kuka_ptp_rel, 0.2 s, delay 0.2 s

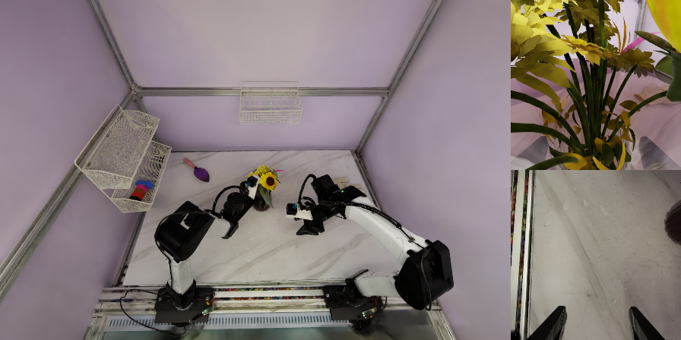R joints 23 78 61 -59 -30 -60, 211 -115 152, -2 54 -84, 100 -3 -4, 55. L joints -35 107 39 64 3 0, 392 16 161, 79 -62 -5, -62 -79 0, 79. Camera -127 59 890, 64 -2 -77, -2 -100 1

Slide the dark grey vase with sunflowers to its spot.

R: GRIP(56.1)
L: PTP_REL {A1 0.04, A2 -0.02, A3 -0.13, A4 0.17, A5 0.04, A6 0.00}
L: GRIP(93.0)
